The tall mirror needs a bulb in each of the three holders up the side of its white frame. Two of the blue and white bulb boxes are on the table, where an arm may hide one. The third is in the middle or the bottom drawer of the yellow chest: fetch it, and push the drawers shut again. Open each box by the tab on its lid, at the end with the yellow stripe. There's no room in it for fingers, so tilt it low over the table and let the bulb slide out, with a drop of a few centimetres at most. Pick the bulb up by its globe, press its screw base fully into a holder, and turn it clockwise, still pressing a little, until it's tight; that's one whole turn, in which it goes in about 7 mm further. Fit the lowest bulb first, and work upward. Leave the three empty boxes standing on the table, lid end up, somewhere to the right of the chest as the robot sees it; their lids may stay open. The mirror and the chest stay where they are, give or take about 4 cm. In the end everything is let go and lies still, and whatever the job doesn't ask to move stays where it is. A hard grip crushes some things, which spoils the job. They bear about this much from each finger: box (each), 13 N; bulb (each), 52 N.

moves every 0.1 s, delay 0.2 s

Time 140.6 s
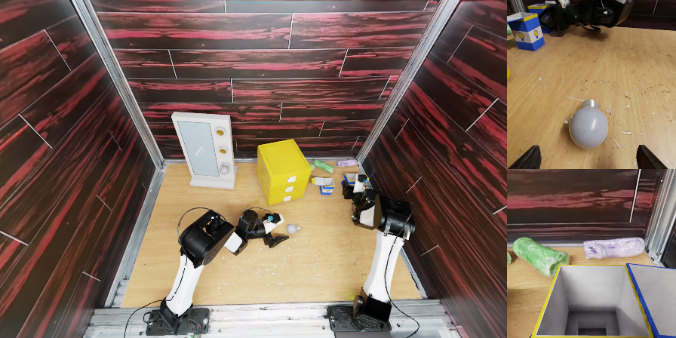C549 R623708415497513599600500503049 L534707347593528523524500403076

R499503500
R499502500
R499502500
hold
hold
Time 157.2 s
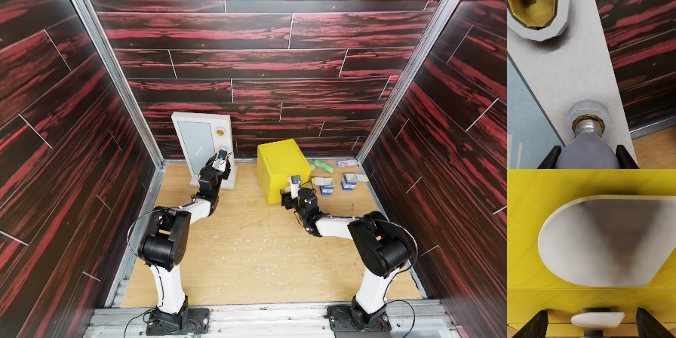C549 R539690388475537590596499527068 L465659410511500599597520489042

L502499504494501445500
L501500503493501434500
L501500504493501439500
L501500506494501448500
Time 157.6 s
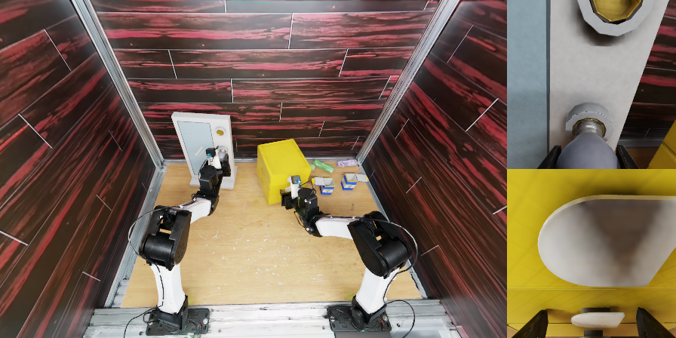C549 R539690388475537590596499527068 L465659411511500599592462489042

L501499506493501443500
L501499504492501433500
L500499503491501423500
L500499501491501418500
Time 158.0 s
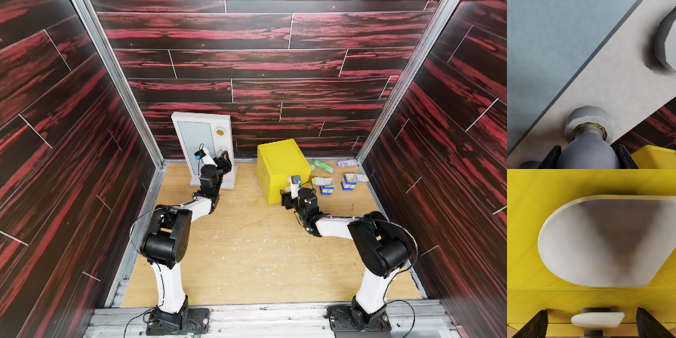C549 R539690388475537590596499527068 L465659412512500599557418493042

L499499501491501416500
L499499501490501415500
L499500501493501437500
L499500501495500460500
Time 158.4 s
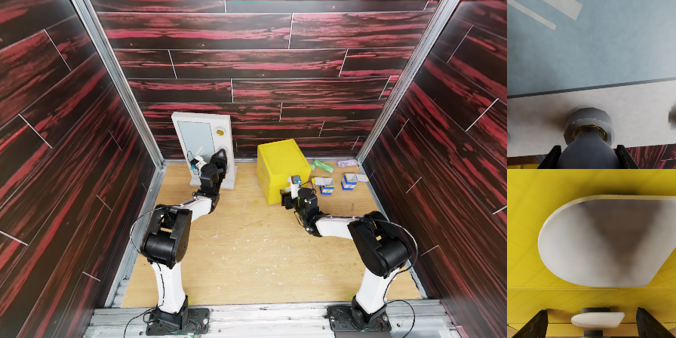C549 R539690388475537590596499527068 L465658412512499599493400500042

L499500501497500479500
L499500501498500488500
L499501501499500493500
L499501501499500496500
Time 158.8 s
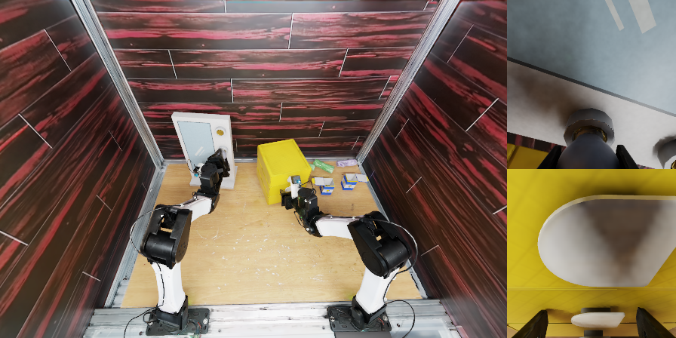C549 R539690388475537590596499527068 L465658412511499599462408504042

hold
hold
hold
hold
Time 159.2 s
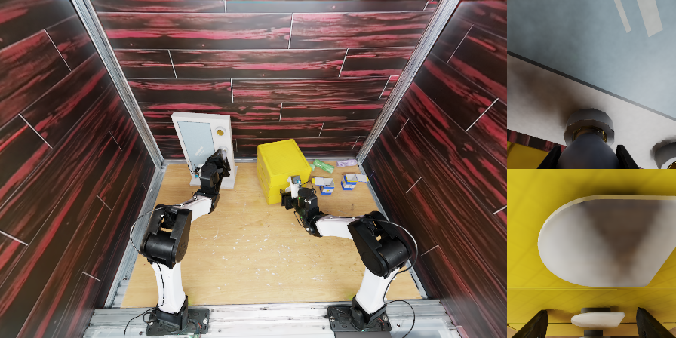C549 R539690388475537590596499527068 L465658412511499599459409504042

L500501501502499522500
L500501501505498543500
L500501501507498562500
L500502501508498572500
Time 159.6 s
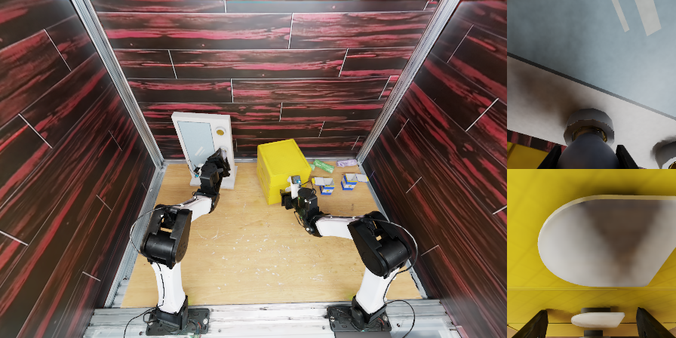C549 R539690388475537590596499527068 L465658413511500599470405503042

L500502501509497577500
L500502501509497580500
L500502501509497581500
L500502501509498582500
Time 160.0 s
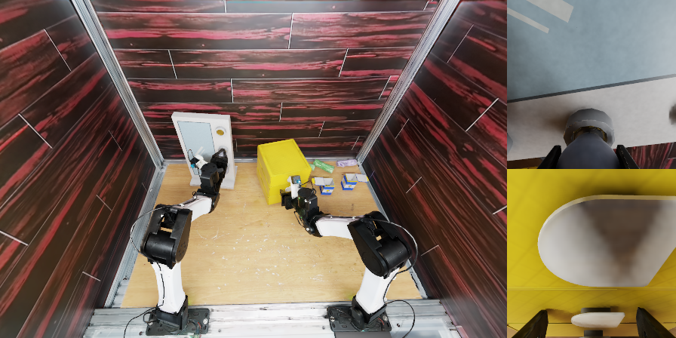C549 R539690388475537590596499527068 L465658413511500599544410495042

L500502501509498582500
L500502501510498582500
L500502501510498582500
L499502502510498582500
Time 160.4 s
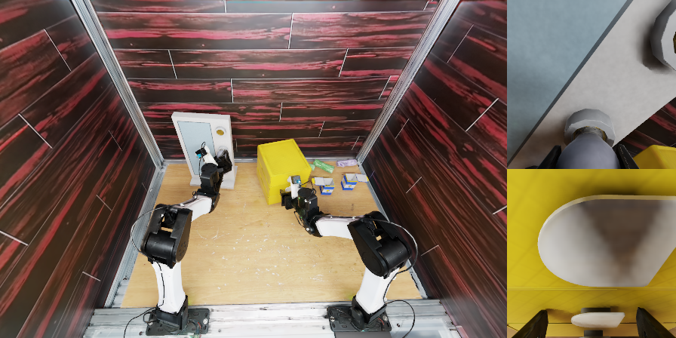C549 R539690388475537590596499527068 L465659413511501599593464490042

L499502502510498582500
L500501502510498582500
L500501501509498582500
L499501501509498582500
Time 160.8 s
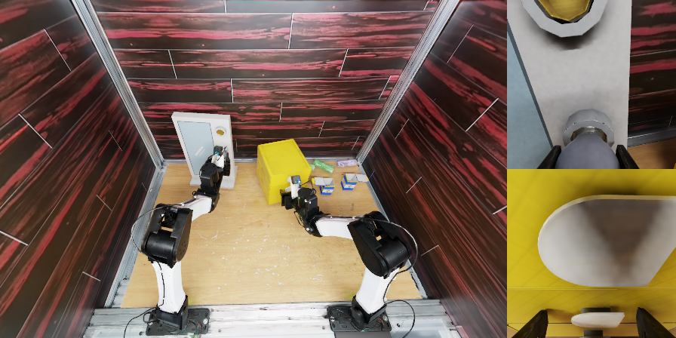C549 R539690388475537590596499527068 L465659413511500599595529490042

L499501501509498581500
L499502501509498581500
L500502501507499560500
L500502501504499538500
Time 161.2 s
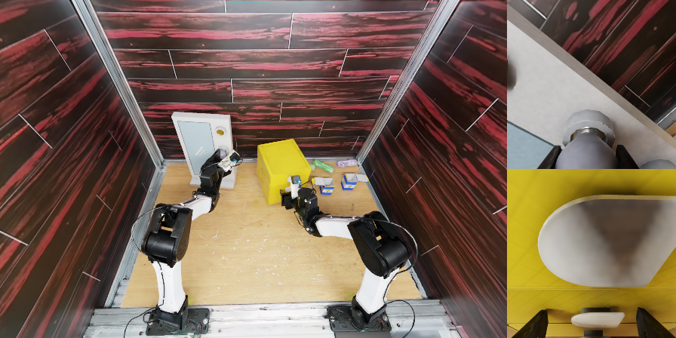C549 R539690388475537590596499527068 L465659414510500599549587495042

L500502500502500521500
L500503500501500511500
L500503500501500507500
L500503500501500504500
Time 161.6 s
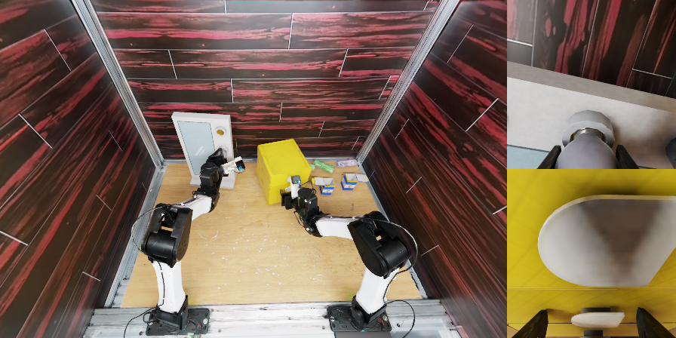C549 R539690388475537590596499527068 L465659414510500599521598498042

L500503500
L500503500
L500502500
L500502500
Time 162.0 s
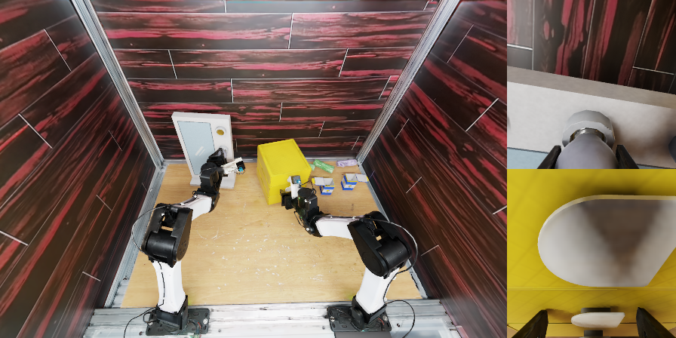C549 R539690388475537590596499527068 L465659414510499599517598499042

L500502500
L499502500
L499502499
L500502499499500500540
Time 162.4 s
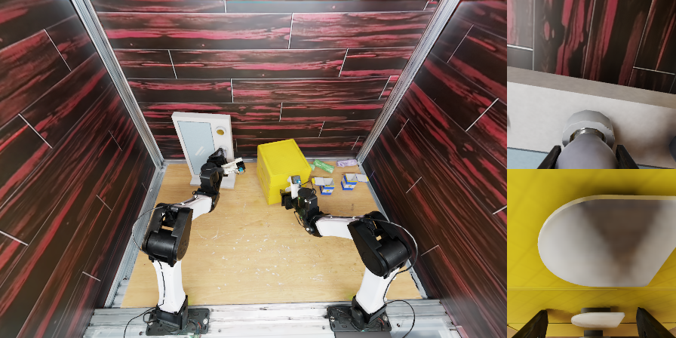C549 R539690388475537590596499527068 L465659414510499599517598499042

L499502499499500500540
L500501499499500500527
L501497498
L502495498
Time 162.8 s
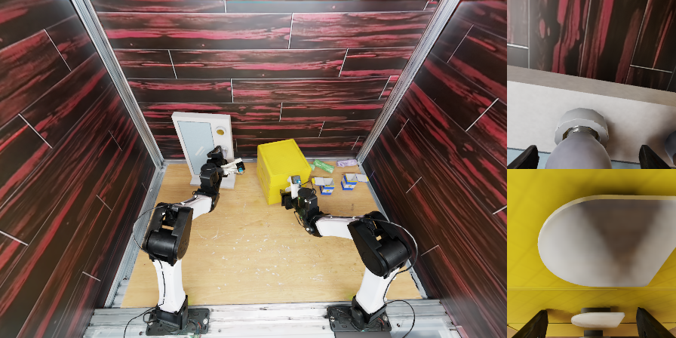C549 R539690388475537590596499527068 L464661414510501600517599498082

L502495498
L502495498
L502495498
L502495498499501478500
L501495498496501456500
L501495498494502439500
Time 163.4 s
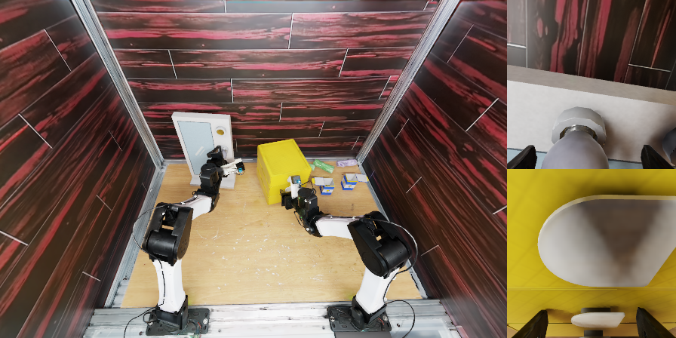C549 R539690388475537590596499527068 L464661414510501600525597497083

L501494498493502429500
L501494498493502425500
L501493498493501423500
L501493498493501422500
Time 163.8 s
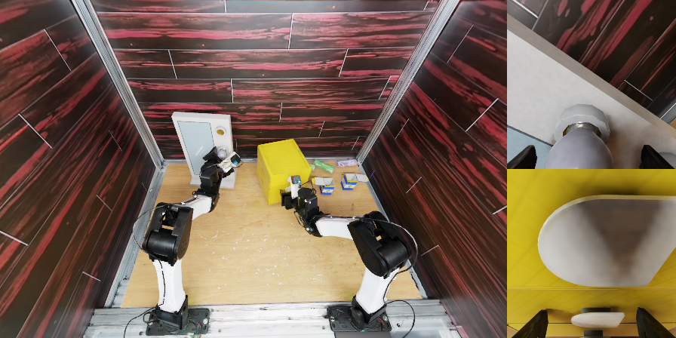C549 R539690388475537590596499527068 L464661414510501599578562491083

L501493498493501421500
L500492499493501421500
L500492499492501421500
L500492499492501421500
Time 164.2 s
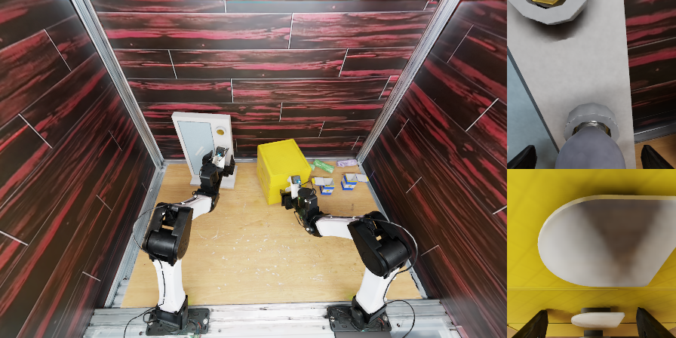C549 R539690388475537590596499527068 L464661414510501599599502490083

L500491499493501421500
L500489498493501421500
L500488499493501421500
L500488499493501422500
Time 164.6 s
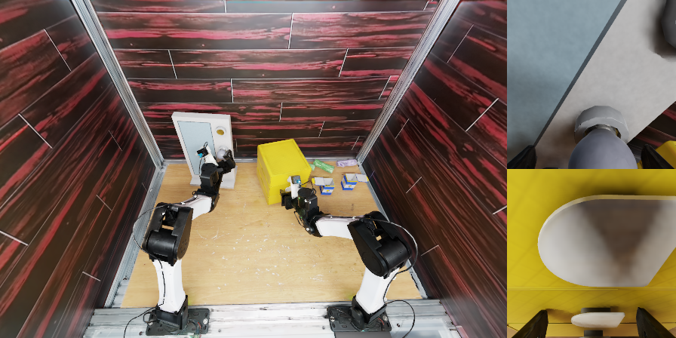C549 R539690388475537590596499527068 L464661414511502599567426494083

L500488498494501422500
L500487499494501422500
L500486499494501421500
L500486499496500443500
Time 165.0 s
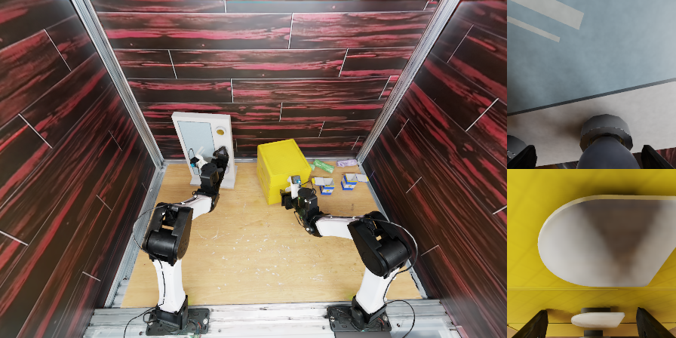C549 R539690388475537590596499527068 L464662414510502599498400502083

L500486498499500464500
L500486499501500482500
L500485499502500491500
L500485499503500495500
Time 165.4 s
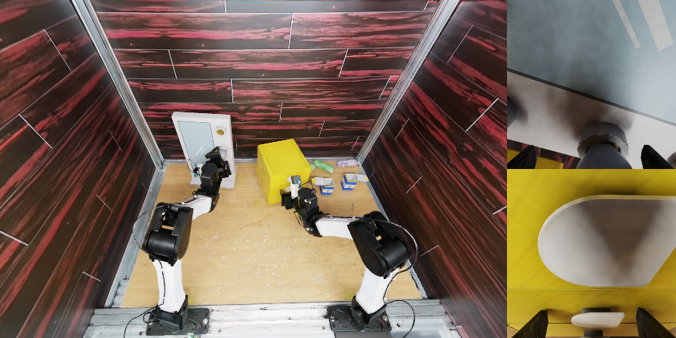C549 R539690388475537590596499527068 L463662414510503599463407506083

L500485499503500498500
L500486499503500499500
L500488499
L501492500
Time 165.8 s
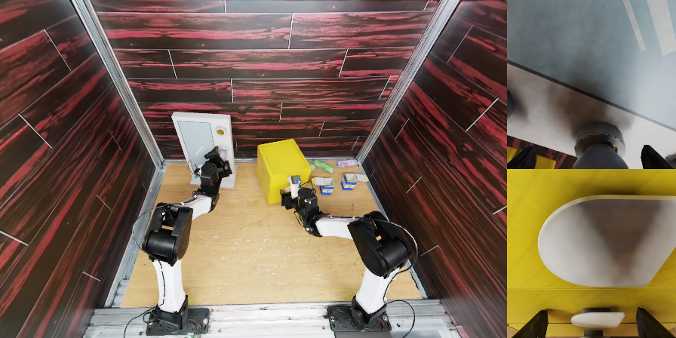C549 R539690388475537590596499527068 L463661414510502599459409506083

L501496500
L501498501
L501498501
L500497501
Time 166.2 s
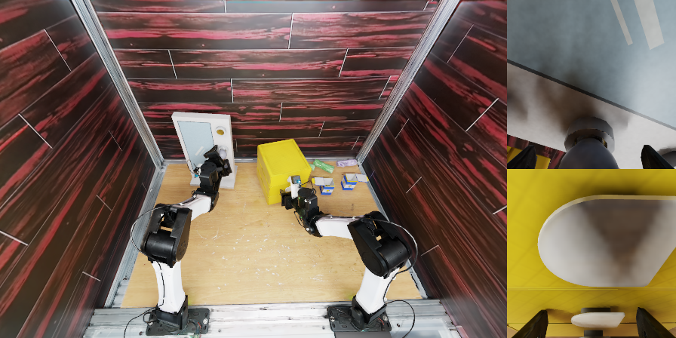C549 R539690388475537590596499527068 L463659414510500599458409505083

hold
hold
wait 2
L500500500500500501460
L500500500500500501460
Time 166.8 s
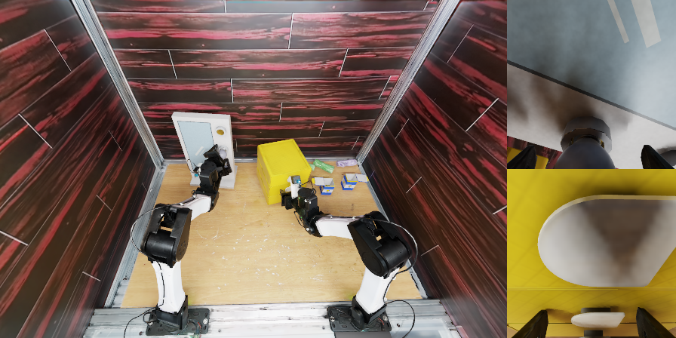C549 R539690388475537590596499527068 L463658414510500599458409504083

L500500500500500500469
L500500500500500500490
L500499500501499500494
L500499500501499500494
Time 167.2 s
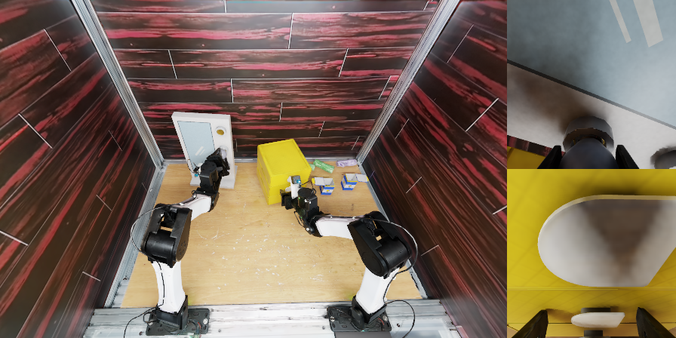C549 R539690388475537590596499527068 L464659414511501599459409505041

L500499500501500500494
L500499501501500508504
L501500503502500516500
L500499503505499537500
L500499503507498555500
L500499503508498569500
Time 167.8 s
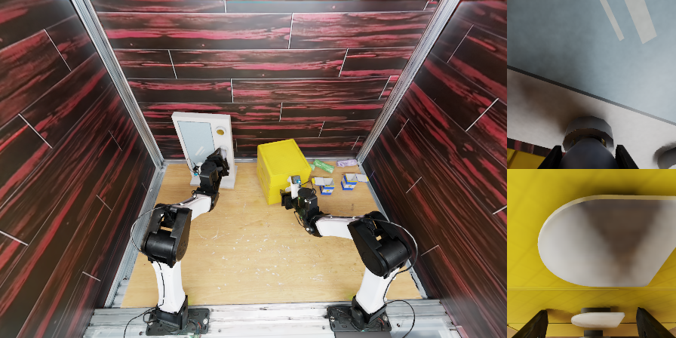C549 R539690388475537590596499527068 L464659414510501599478403503041

L501499503509498577500
L502499503508498566500
L503498503506499553500
L503499503506499557500
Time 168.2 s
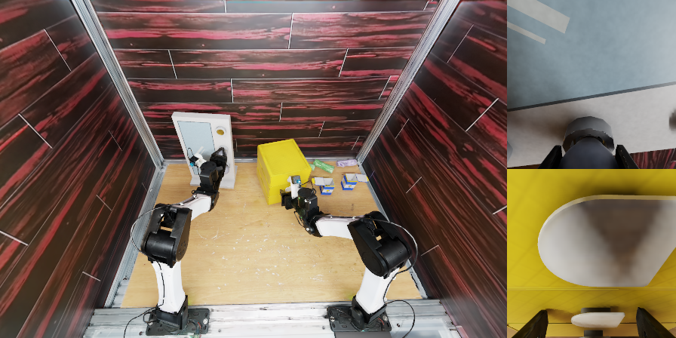C549 R539690388475537590596499527068 L464658414511500599541409496041

L503499503507498566500
L503500503508498575500
L503500503509498580500
L503501503509498582500
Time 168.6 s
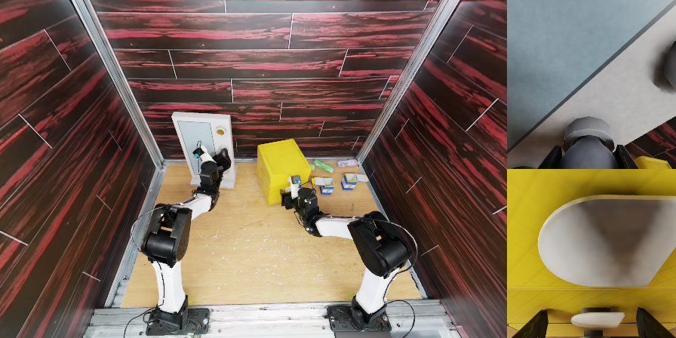C549 R539690388475537590596499527068 L465657414510501599586450491041

L502501503509498583500
L502502504508498570500
L503502504507499556500
L502503504507499558500
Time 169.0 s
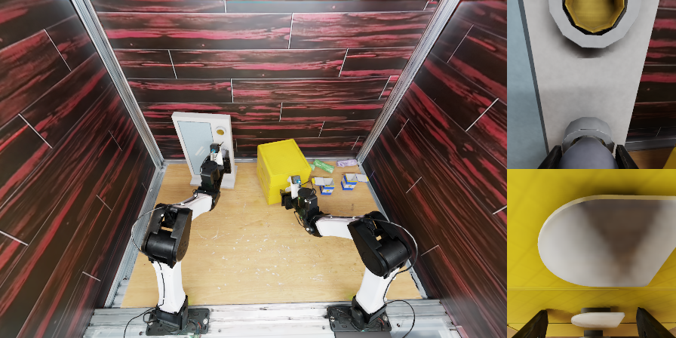C549 R539690388475537590596499527068 L466657414510501599599514490041

L501503504508499566500
L501503504509499575500
L501503504510498580500
L500502504509499567500
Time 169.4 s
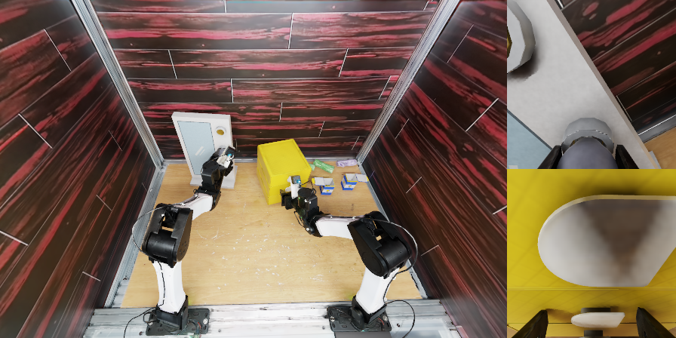C549 R539690388475537590596499527068 L466658414510502599574567492041

L500502504507499553500
L499502505506499542500
L499501505506499538500
L499501505505499526500
